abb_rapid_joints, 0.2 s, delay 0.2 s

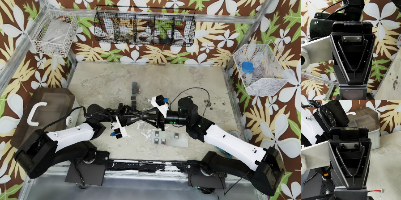R joints 50 60 39 9 -35 6, 142 24 280, 4 98 -18, 97 -9 -24, 28. L joints -33 59 13 64 53 61, 146 49 276, 3 -98 17, -26 -18 -95, 22. Camera -169 -16 926, 52 3 -85, 9 -100 2
T_ROB_R: MoveAbsJ [50.1,60.0,38.8,8.8,-35.5,6.3], vmax, fine, tool0;
T_ROB_R: g_MoveTo 28.1;
T_ROB_L: MoveAbsJ [-33.2,58.9,12.7,64.3,53.2,60.8], vmax, fine, tool0;
T_ROB_L: g_MoveTo 22.0;

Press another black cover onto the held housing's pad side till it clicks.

T_ROB_R: MoveAbsJ [52.9,63.2,39.3,11.6,-34.6,6.9], vmax, fine, tool0;
T_ROB_R: g_MoveTo 14.9;
T_ROB_L: MoveAbsJ [-35.0,59.0,12.8,63.4,52.8,61.3], vmax, fine, tool0;
T_ROB_L: g_MoveTo 8.8;
